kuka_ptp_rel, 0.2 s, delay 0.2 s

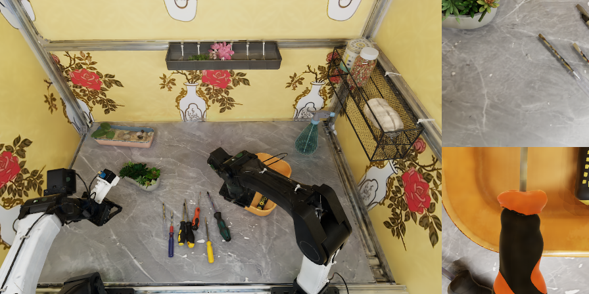R joints 39 101 79 -65 9 66, 279 -117 109, 15 -8 -99, -46 -89 1, 24. L joints 11 60 47 -54 27 33, 237 274 151, 43 -38 -82, -50 -85 13, 31. Camera -130 -63 889, 63 0 -77, -1 -100 -1

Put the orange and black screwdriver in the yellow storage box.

R: PTP_REL {A1 -4.62, A2 1.80, A3 1.97, A4 0.48, A5 -0.49, A6 -3.20}
R: GRIP(0.0)
L: GRIP(32.2)
